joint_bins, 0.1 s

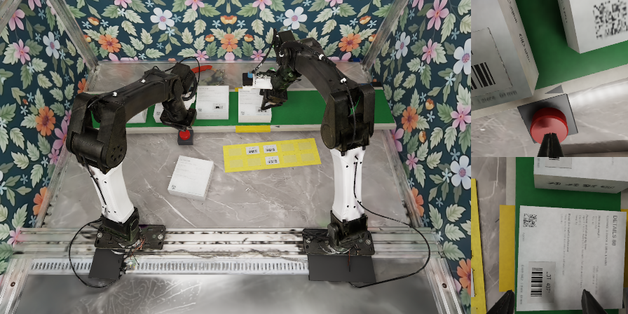R joints 19 126 117 -66 -21 -72, 438 -90 119, 7 42 -91, 99 4 9, 53. L joints -19 108 80 -55 0 -6, 353 179 69, 10 -3 -99, -26 -97 0, 0. Camera -180 -17 838, 48 2 -88, 3 -100 -1

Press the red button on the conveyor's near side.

128 128 130 126 128 128 152 128 129 125 133 128 128 0
